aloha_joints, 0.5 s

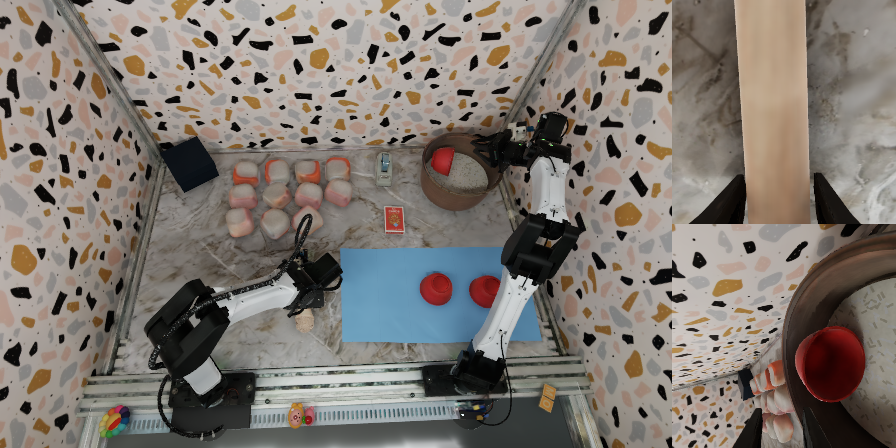R joints -23 136 130 -47 -51 39, 577 -405 201, 66 57 -50, -31 -40 -86, 27. L joints -52 98 56 -41 -12 -53, 218 87 28, 24 4 -97, 4 -100 -3, 44. Camera -89 21 978, 49 -3 -87, -4 -100 1
[-0.903, 1.719, 0.972, -0.712, -0.216, -0.927, 0.47, -0.398, 2.380, 2.277, -0.814, -0.883, 0.687, 0.29]

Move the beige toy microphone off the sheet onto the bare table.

[-0.897, 1.709, 0.948, -0.674, -0.199, -0.915, 0.39, -0.398, 2.380, 2.277, -0.814, -0.883, 0.687, 0.29]
